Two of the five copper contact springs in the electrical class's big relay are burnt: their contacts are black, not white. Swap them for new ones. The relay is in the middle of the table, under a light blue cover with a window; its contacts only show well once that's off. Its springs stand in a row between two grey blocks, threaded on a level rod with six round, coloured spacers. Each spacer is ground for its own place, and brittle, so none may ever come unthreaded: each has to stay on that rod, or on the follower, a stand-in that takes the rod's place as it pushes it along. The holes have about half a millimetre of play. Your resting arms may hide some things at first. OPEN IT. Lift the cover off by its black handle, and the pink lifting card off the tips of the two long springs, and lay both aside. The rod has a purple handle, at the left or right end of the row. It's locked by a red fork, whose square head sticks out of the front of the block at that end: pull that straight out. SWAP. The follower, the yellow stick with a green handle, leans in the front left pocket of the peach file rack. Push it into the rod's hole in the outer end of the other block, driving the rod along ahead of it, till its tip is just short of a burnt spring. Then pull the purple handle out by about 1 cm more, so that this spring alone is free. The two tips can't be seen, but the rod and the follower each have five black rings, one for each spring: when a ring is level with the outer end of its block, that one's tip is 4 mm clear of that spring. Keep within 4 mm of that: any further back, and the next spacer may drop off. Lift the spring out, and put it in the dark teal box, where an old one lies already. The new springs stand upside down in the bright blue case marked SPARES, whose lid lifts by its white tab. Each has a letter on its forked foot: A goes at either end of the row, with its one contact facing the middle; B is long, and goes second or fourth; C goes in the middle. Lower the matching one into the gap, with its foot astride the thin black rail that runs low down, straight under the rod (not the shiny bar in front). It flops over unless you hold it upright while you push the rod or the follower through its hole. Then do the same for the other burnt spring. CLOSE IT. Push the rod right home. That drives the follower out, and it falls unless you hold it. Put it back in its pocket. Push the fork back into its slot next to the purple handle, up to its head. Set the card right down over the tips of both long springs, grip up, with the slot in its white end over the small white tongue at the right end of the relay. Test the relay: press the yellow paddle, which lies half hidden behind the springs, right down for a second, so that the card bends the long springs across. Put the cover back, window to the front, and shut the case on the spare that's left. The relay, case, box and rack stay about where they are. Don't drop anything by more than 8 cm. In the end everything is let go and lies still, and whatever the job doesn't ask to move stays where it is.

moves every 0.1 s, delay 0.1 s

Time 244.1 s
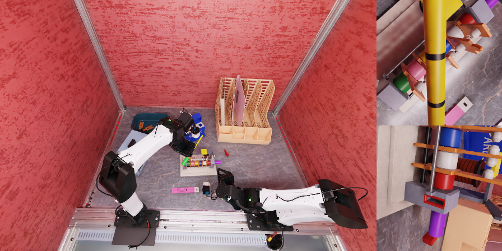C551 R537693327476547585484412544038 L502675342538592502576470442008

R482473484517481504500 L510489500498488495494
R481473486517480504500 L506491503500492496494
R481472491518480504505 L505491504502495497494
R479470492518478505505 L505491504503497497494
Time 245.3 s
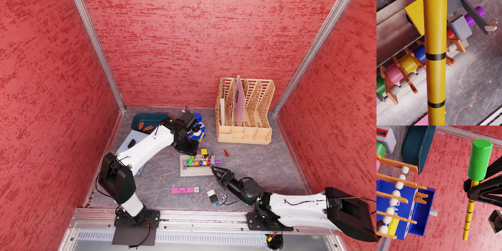C551 R526676326428509569478403490042 L506672341543590504581464453008

R478475498508486506500 L499502501
R479479500506489505500 L499503501
R481483503504493504500 L499502500
R485486505503495503500 L499502500
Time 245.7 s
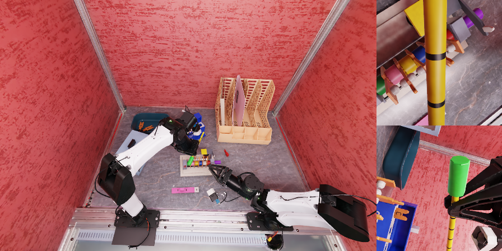C551 R522673327421504561481403482042 L506671342543590505581464453008

R486487505502496503500 L499502500
R487488506502497503500 L500502500
R487491507501497503500 L500502500
R489491505501498502500 L500502500
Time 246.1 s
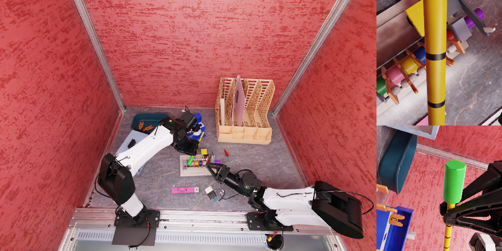C551 R520672328420504559481404481042 L506671342543590505581464453008

R491490503502498503500 L500502500
R493489501502498503500 L500502500
R494491501502498503500 L500502500
R494492501501498503500 L500502500
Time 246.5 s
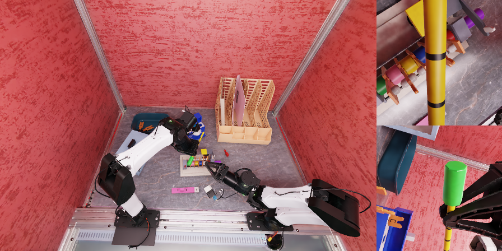C551 R519672329419504559482404481042 L506671342543590505581464453008

R494492501501498502500
R495492501 L500502500
R497494501
R499498501
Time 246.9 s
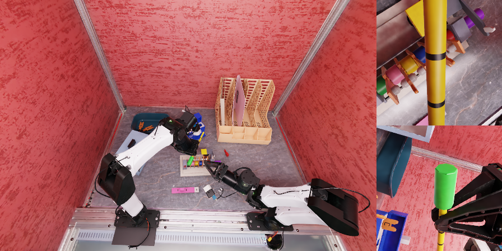C551 R517670329418502558484403480042 L506671342543590505581464453008

hold
hold
hold
hold
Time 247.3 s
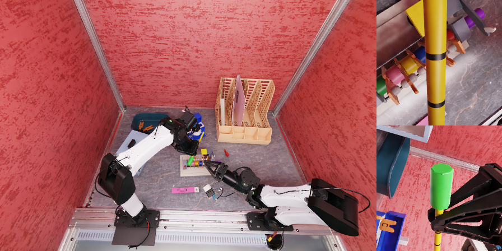C551 R517670329418502558484403480042 L506671342543590505581464453008

R490501501499502502500
R480502501497503503500
R472503501497503503500
R472500501497503504500
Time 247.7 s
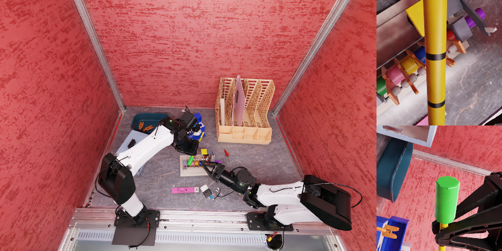C551 R513672329418504557483403481042 L506672342543590505581464453008

R481497503498504504500
R485497505498504503500
R488498506499503503500
R488500506499502502500
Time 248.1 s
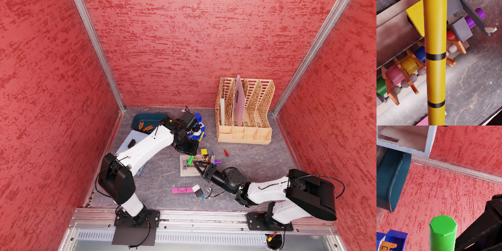C551 R505672330418503557484403482042 L506672342543590505581464453008

R491501504
R494500504
R494498504
R494500505
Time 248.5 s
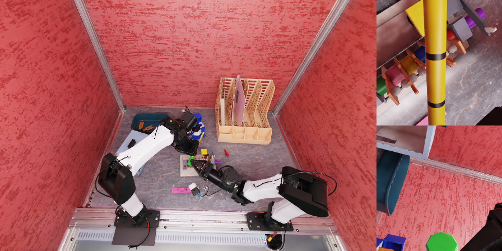C551 R502672332418502558485403482042 L506672342543590505581464453008

R494501506
R494501506
R496501505499500501500
R498501503
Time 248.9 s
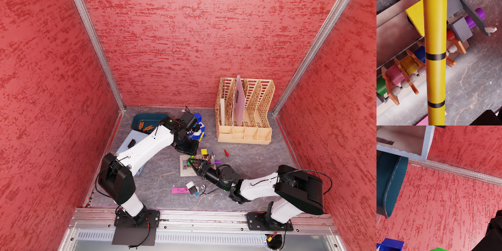C551 R499672333418502558485403482042 L506672342543590505581464453008

R500502501
hold
hold
R500501500499500500467
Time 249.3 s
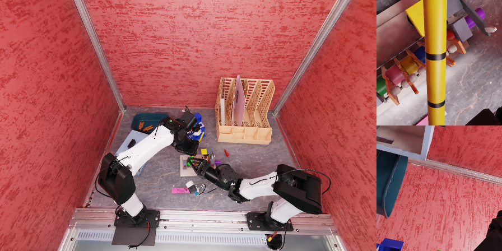C551 R499672334418502558485403482042 L506672342543590505581464453008

R500501500499500500467
R500501500499500500483
R500498499500500501492
R500498500500500501492
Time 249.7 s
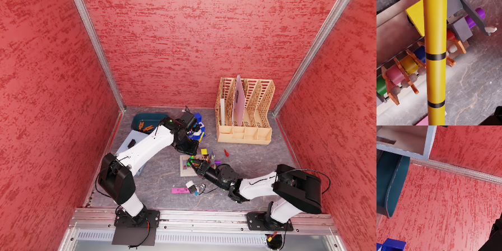C551 R499673334419503558485403483019 L506672342543590504581464453008

R500498500500500501492
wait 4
L500500500500500500528
L500500500500500500528
L500500499500500500520
hold
hold
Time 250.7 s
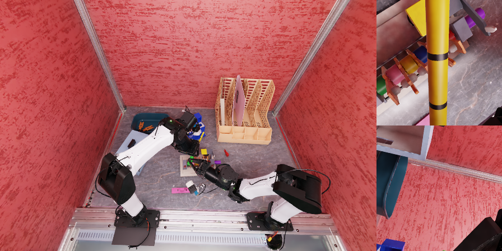C551 R499672334418502558486402483019 L506672342543590504581464453034

hold
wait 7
R507511500499501499490 L491488497500501501500
R513520501497502499490 L481476495
R513521500497502499490 L481475494
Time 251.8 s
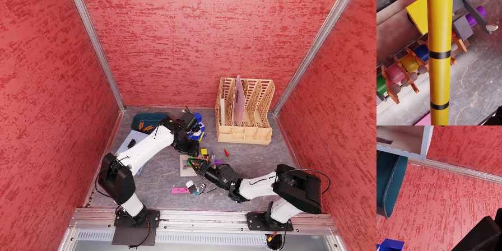C551 R499672334419502558486402483019 L505672341542591503581464453034

R516503497495504504490 L480471510506501501500
R517479493495506512490 L480474523509501502500
R517470493496506514490 L483479526509501502500
R518467494495507516490 L486488534511502503492
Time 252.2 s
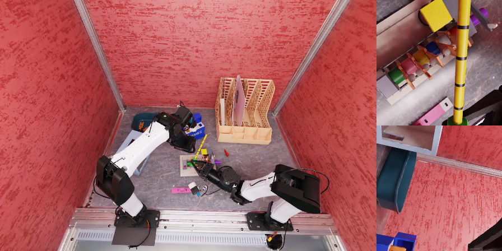C551 R503674333420502560487402486019 L501664344542591508581467452034

R519473497494508515490 L489498538512503503492
R521477499492509515490 L490502546515503503495
R518483499493508513490 L492499542514502501500
R519483501493508514490 L493496545516502501494
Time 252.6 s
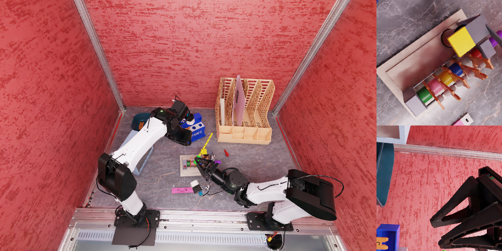C551 R507664332424492564501401489019 L497664354540590516581473449026

R521484502492509515490 L493496548517503501494
R524480503492509517490 L491497554518503501500
R525476503492509519490 L490496557519502501493
R526476504492509520490 L491494559520503501494
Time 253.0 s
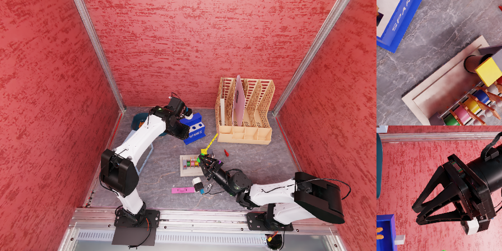C551 R511659332430487570512401493019 L495666366540588526581480444019

R525480504491509519490 L492493558520503501500
R525482505491509520490 L492492559521503501495
R525482506491509520490 L491492559521502500495
R524483506492509520490 L491491558521502500500
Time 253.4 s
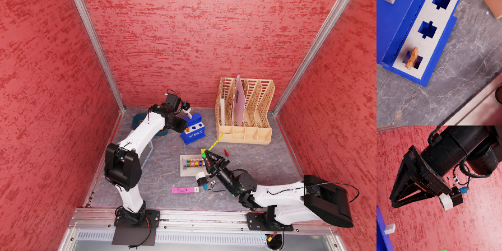C551 R516652334439479576529404497019 L492668380540584538580489441011

R527480508491510522490 L495492553519503499500
R530476510490511525490 L500492548516503498500
R533474513490512528490 L503490535513503498500
R534473516490513530490 L503488524510502498500
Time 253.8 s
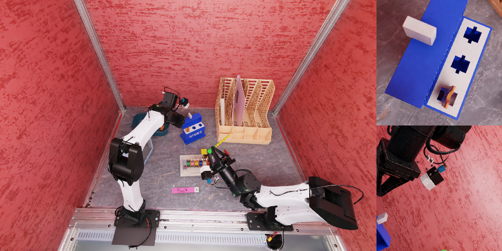C551 R523647336451475583545411500019 L491670392541578547579496439010

R533477519489514528490 L502487516507502498500
R532481521488514527490 L501488512506502498500
R533484521488514527490 L501489511505501498500
R532489521488513526490 L500490511504501499500
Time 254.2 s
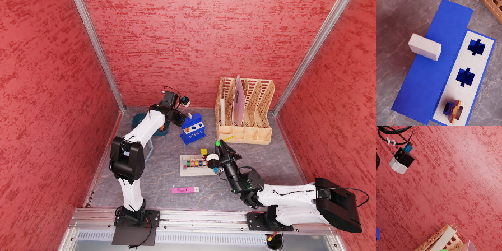C551 R531640341469472591566425499019 L492669395542576550578498438010

R531493521489512526490 L500492509504500499500
R531494522489512526490 L500495506
R531494522489512527490 L500500502
R530495522490511527490 L500502500
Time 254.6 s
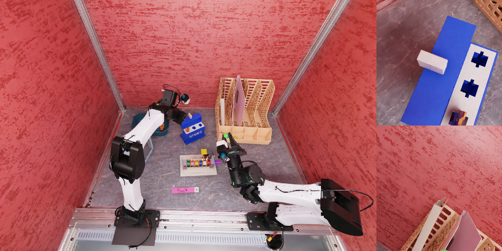C551 R540637348488475596582443495019 L492666398543573553578499437010

R530497523490511527490 L499502499
R529500524490511526490 L499502499
R527505526489511526490 L499503499
R526508527489511525490 L499503499
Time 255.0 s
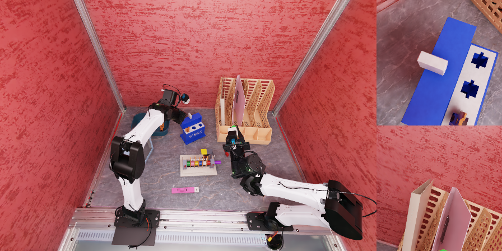C551 R549634356505481598593464488019 L492666398543573553578500437010

R525513529488510525490 L500503499
R524518531487510524490 L500503499
R521523533486509524490 L500503499
R518525533486507524490 L500502499
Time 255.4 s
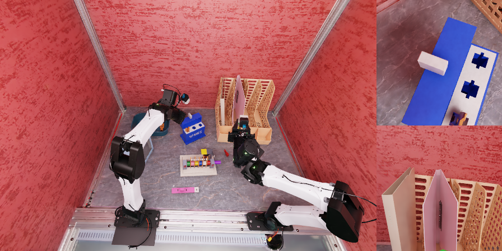C551 R558634366521492598597487478019 L492666398543573553578500437010

R518527533486507524490 L500503499
R519528533487507525490 L500503499
R516527528488506522490 L500502499
R513526523489505519490
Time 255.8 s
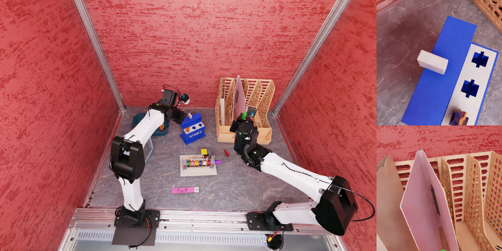C551 R565638377531508595595508469019 L492666398543573553578499437010

R511523518491505516490
R511520517492505515490
R512521520492506516490
R514521522492507516490
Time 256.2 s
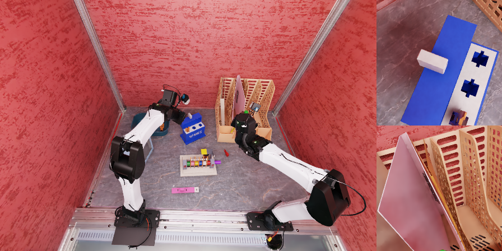C551 R569643384533520592591520463019 L492667398543573553578499437010

R513521521493507514490
R510520517494505512490
R506516510495504509490
R505511508497503508490
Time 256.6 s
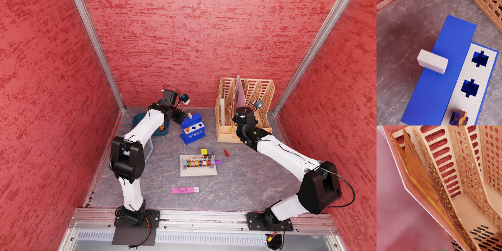C551 R574648391536529589585529456019 L492667398543573553578499437010

R504507508498504507490
R505505509499504506490
R506505509499504505490
R506506507499504504490
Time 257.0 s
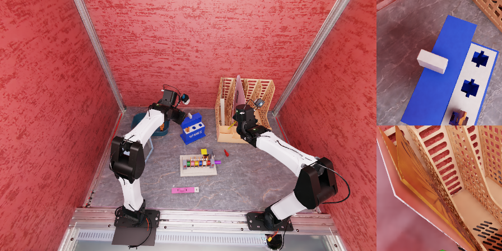C551 R575650395537532587582534453019 L492667398543573553578499437010

R505505507499504504490
R505504507499504504490
R504504505499503503490
R504504502499502502490
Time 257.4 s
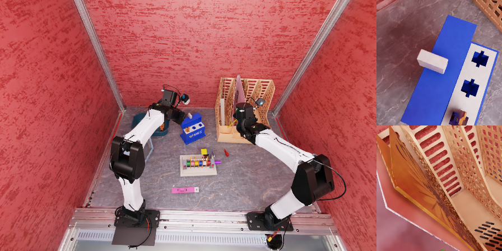C551 R576650397538533586580536451019 L492667398543573553578499437010

R502504500
R502503500
R502503500
R502503500
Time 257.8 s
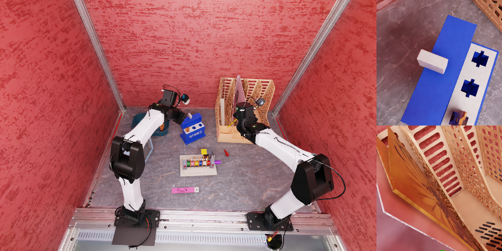C551 R576651397538533586579537451019 L492667398543573553578499437010

R502503500
R502502500
hold
hold
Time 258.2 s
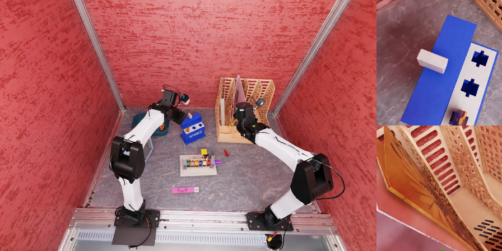C551 R577652397538535586579537450019 L492667398543573553578499437010

hold
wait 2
R497511499501501500490 L501504508498501501500
R494523499502501500490 L503508515496501501500
R494536498 L507509526496501501500
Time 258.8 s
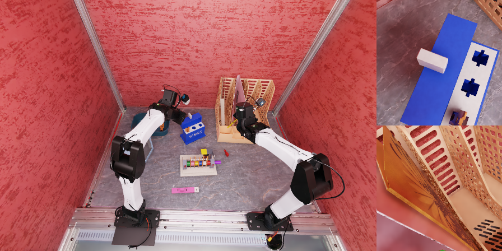C551 R577652397538534586578537450019 L492668399543574552578499437010

R495545497501502499490 L508508531
R494544497 L508504535
R494538498503501500490 L508501537501501499500
R495523498504501501490 L504499524
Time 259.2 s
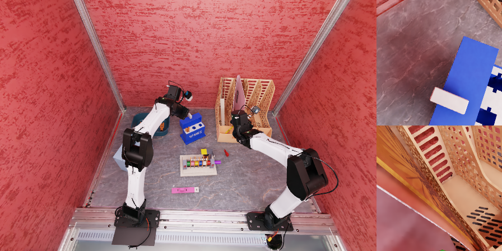C551 R576666397540536585578535448019 L496671410542576550578498437010

R495518498504501501490 L503503521501501499500
R495514498504501501490 L504504519501501499500
R496514497503501500490 L505502518
R497519496 L503507510502501499500
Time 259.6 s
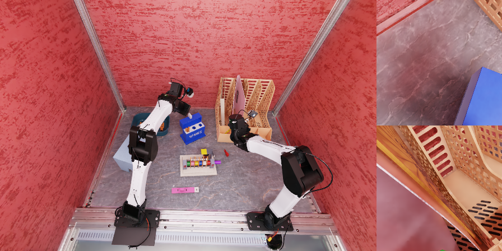C551 R575671397540534585578537449019 L498673418542575551578498438010

R498520495 L501509502502501499500
R498517495 L501506501503501498500
R498515495 L501503501503501498500
R498513496 L501494504505501498500
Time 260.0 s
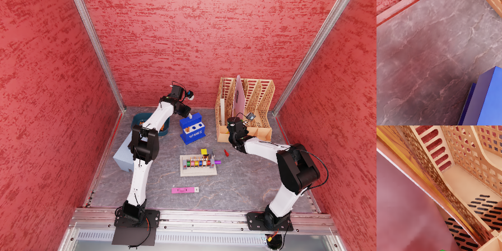C551 R574676397540534585578537449019 L498680419541577549578498438010

R499513496 L501490505506501498500
R499515495 L501493503505501498500
R499515495499500499490 L500496502504501499500
R498511496 L500493501504501499500
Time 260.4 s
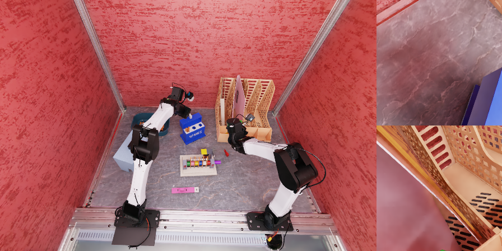C551 R574678398540533585577538449019 L498682419542576550578498438010

R497507498499499500490 L500489502504501499500
R497505498 L500488501504501499500
R497505498 L500488501504501499500
R497505498 L500488501504501499500
R497505498 L500488501503501499500
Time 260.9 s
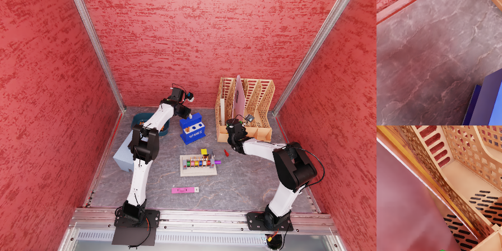C551 R574679398540534585577537449019 L498683420542576550578498438010

R497504498 L500488500503501499500
R497504497 L500488500503500499500
R498504498 L500488500503500498500
R498504498 L500489500
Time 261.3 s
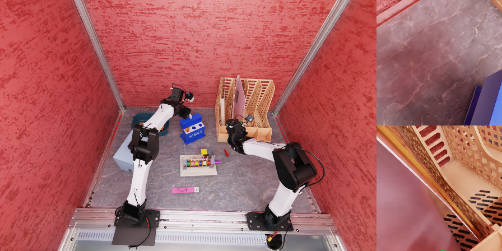C551 R574679398540534585577537449019 L498682420542575551578499437010

R498504498 L500493500
R499504498
R500503498 L499503500
L499504499
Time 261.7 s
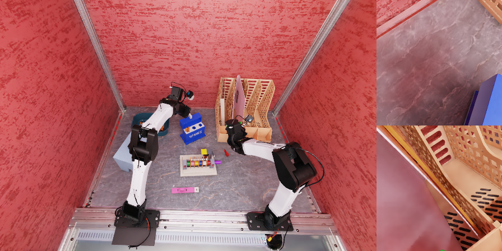C551 R573680397540534585578537449019 L498679420543573553578500437010

L500503500
L500503500
L500502500
L500502500
L500502500
L500502500
L500502500
L500502500
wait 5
R500500500499500500540 L506502491498500501500
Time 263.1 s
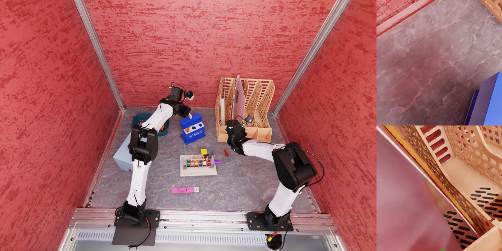C551 R573680397539534585578537449019 L498679420543573553578499437010

R500500500500500500540 L512502482
R500500500500500500528 L514500474496499502500
L515493470496499503500
L518484471498500502500
